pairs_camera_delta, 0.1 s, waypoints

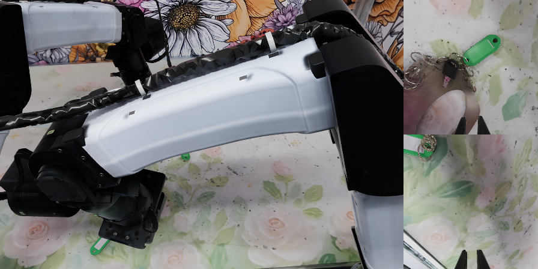R -81 130 473, 14 41 90, 26 -89 36, 10. L -101 -22 669, 25 76 60, -36 65 -67, 12. Camera 512, -2 -71 -71

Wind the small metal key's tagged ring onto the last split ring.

R: position x=-2 y=+1 z=+1 rotation rx=+0.0 ry=+0.0 rz=+0.3 grip=+1 | L: position x=+0 y=+0 z=+1 rotation rx=+0.3 ry=+0.0 rz=+0.2 grip=-1
